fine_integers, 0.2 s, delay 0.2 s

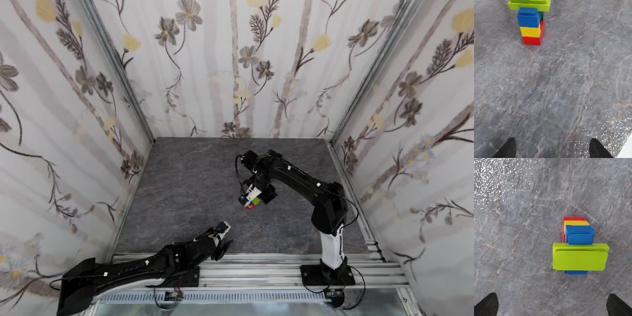R 290 -47 132, -1 -1 -100, 78 62 -1, 87. L 136 102 60, 58 -60 -54, -72 -69 0, 60. Camera -125 67 899, 63 -2 -77, -1 -100 1
28952,-4749,13220,-13600,-28256,171,8702,13637,10244,6045,22741,-9726,12419,5969

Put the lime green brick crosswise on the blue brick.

done
